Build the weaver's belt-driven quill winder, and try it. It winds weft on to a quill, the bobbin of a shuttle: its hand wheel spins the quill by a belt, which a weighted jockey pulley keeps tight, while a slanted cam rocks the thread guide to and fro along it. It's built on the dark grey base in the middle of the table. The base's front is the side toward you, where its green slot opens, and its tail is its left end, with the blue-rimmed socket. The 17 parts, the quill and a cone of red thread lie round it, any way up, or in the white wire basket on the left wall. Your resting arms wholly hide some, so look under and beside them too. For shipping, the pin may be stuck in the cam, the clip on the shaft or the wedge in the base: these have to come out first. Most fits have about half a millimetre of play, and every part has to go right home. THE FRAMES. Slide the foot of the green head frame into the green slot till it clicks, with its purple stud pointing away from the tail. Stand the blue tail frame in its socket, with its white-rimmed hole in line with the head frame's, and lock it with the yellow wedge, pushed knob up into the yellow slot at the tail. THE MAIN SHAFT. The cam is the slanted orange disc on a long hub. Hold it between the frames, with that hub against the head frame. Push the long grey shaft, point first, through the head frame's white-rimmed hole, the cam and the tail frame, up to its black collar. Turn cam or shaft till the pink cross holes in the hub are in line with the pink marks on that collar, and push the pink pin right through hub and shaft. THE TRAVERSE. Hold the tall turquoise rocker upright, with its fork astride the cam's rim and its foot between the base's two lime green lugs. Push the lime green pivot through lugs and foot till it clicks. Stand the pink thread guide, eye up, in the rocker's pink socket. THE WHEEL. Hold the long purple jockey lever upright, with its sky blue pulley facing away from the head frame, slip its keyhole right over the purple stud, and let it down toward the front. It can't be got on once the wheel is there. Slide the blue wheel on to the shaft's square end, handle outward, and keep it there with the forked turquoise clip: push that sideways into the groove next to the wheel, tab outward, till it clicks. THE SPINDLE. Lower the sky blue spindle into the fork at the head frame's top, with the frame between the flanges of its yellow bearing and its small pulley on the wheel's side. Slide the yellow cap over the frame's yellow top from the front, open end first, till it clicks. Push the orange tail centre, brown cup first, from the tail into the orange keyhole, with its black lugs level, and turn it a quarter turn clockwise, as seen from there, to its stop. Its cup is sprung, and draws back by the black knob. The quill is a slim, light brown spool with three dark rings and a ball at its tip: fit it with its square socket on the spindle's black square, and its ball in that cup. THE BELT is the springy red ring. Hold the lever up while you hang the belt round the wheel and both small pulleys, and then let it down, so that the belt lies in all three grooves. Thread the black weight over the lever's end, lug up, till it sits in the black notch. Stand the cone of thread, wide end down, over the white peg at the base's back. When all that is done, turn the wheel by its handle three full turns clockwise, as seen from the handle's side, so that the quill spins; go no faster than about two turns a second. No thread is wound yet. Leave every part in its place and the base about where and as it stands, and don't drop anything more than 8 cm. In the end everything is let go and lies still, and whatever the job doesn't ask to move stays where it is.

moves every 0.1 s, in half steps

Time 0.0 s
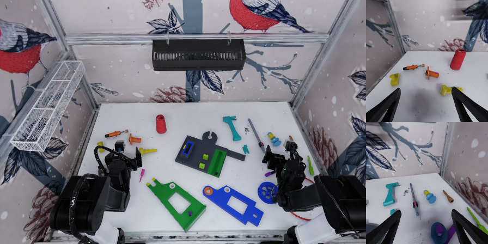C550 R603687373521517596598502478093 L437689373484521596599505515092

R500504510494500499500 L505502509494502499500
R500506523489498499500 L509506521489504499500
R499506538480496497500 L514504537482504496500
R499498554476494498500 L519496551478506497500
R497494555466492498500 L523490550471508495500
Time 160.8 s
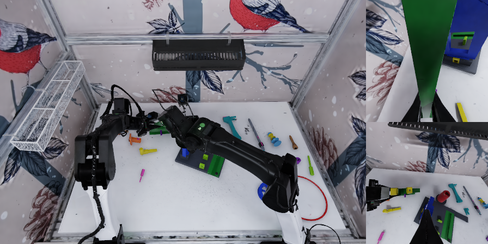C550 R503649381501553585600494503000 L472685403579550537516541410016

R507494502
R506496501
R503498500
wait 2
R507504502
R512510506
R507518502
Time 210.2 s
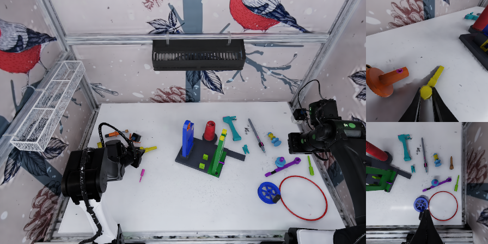C550 R598657355498591542600502500000 L451711386541553574586505449020

hold
hold
L499486498
L496472498
L496450498
L497426500
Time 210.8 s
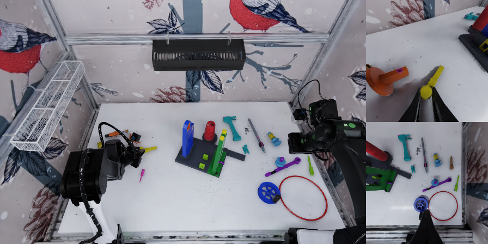C550 R598657355498591542600502500000 L451709385541554574586504449020

L500418503
L500430500
L500462493
L500486487493500498490
L501492489
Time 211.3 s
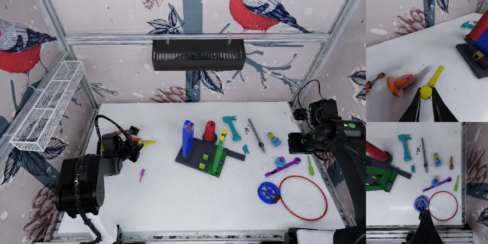C550 R598657355498591543600502500000 L450701387540553575586505450020

L500488493
L499484496
L499482496
L500482497
L502486499
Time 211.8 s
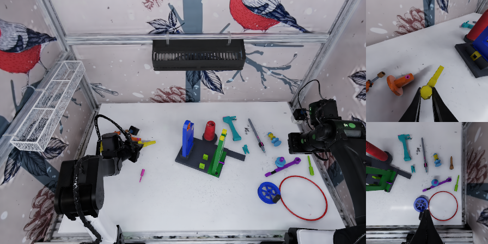C550 R598657355498591543600502500000 L450699386540554574586505450020

L503494500
hold
hold
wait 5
R488496517506492495500 L511504501496508501490
R475492537514486489500 L525506503490518500490
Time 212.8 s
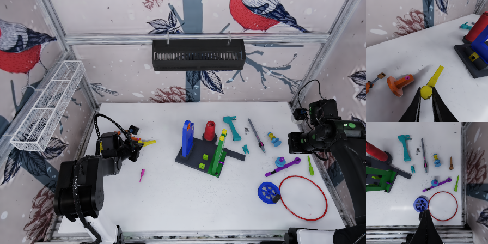C550 R598656356499590544600501500000 L451698386542553574586504449020

R452482565528476481500 L544512504483532501490
R433474587538466474500 L560524499474544499490
R408460601550462469500 L578544496470560500490
R394454609557462469500 L587554491469568499490
R376444601564464471500 L585558493476572498490
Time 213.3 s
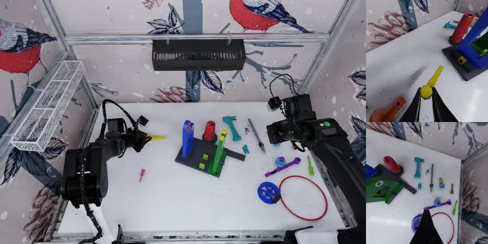C550 R580650371498576565596483523000 L462696394560558555568500426020

R365436591566466474500 L584560491482572496490
R355430571567470479500 L574558488489564496490
R351426556568472483500 L566556487494558495490
R346432533566476487500 L557552482497548492490
R343438515564478491500 L549546482497540492490
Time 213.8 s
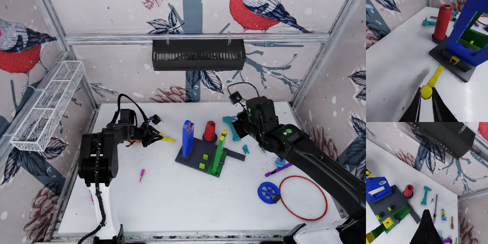C550 R548639380485548586585461536000 L474702398575557532539501408019

R344458494557482492500 L543540474494530492490
R347474479551484491500 L542534470494522492490
R362514465541488484500 L540530467492516493490
R377546458534490479500 L540528467491510495490
R406588456524494466500 L528530471489508496490
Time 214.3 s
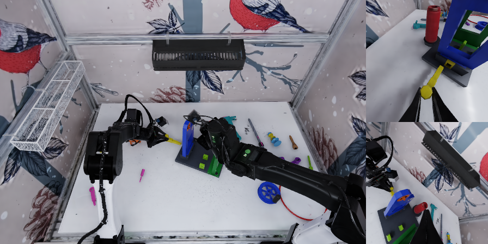C550 R516643373474530592572443539000 L481703397579556525529502404019

R426612456518496458500 L516530472489504496490
R451632457512496450500 L506528478489502496490
R470640458509496445500 L503528478489502496490
R491644459505496444500 L503526478489502496490
R503642458503496442500 L505526476488502497490
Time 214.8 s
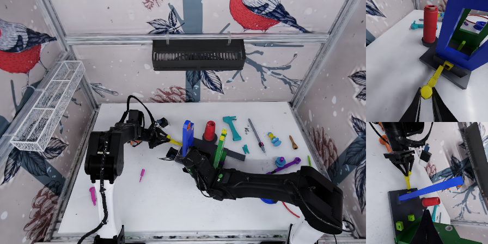C550 R507673363479536591545421542000 L482704396580555524528501404019

R512626460504496446500 L504524479490502497490
R518610464503496452500 L502518486492502499490
R520582470504496462500 L501514492494502499490
R520562477504498469500 L501510494
R513534485505498481500 L500506497
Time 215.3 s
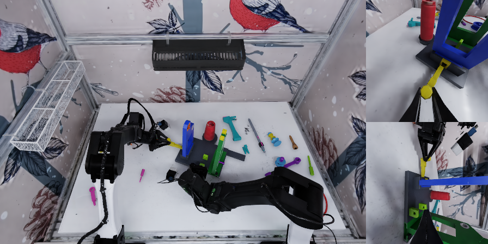C550 R509691358486542590519412544000 L482707394581555521527498404019

R509518488504500489500
R507510492504500495500
R504508492
R505510491
R505510491 L500498503
